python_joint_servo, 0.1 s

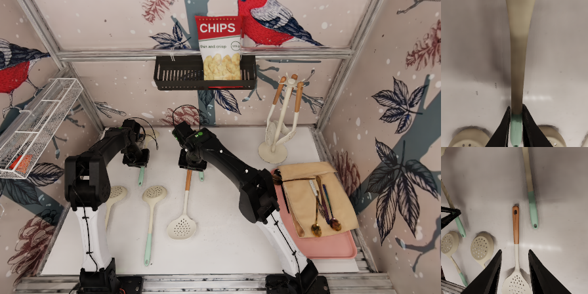R joints 44 138 137 -69 2 46, 402 62 126, 26 23 -94, -5 -97 -25, 41. L joints -1 129 104 -57 3 -3, 468 290 44, 15 -4 -99, 3 -100 4, 15. Camera -113 -56 874, 64 0 -77, -1 -100 0
right.servo_j([0.766, 2.414, 2.391, -1.203, 0.026, 0.810])
right.gripper.move(0.041)
left.servo_j([-0.010, 2.248, 1.823, -0.992, 0.050, -0.047])
left.gripper.move(0.015)

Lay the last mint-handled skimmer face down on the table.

right.servo_j([0.775, 2.443, 2.402, -1.245, 0.032, 0.809])
left.servo_j([-0.006, 2.271, 1.783, -0.985, 0.002, -0.063])
left.gripper.move(0.000)
